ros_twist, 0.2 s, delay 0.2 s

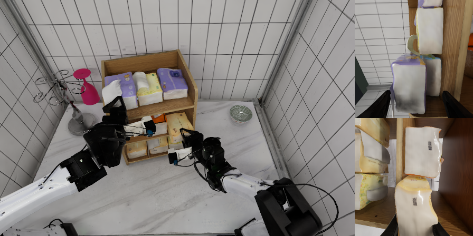R 363 -94 204, 82 54 -15, 14 7 99, 36. L 337 110 383, 100 -1 -5, -5 2 -100, 86. Camera -123 -68 882, 64 0 -76, -1 -100 -1

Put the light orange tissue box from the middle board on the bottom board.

right_twist: {linear: {x: -0.109, y: -0.035, z: -0.005}, angular: {x: -0.01, y: 0.01, z: -0.08}}
right_gripper: {position: 0.029}
left_twist: {linear: {x: -0.024, y: -0.046, z: -0.035}, angular: {x: 0.06, y: 0.09, z: 0.01}}
left_gripper: {position: 0.086}
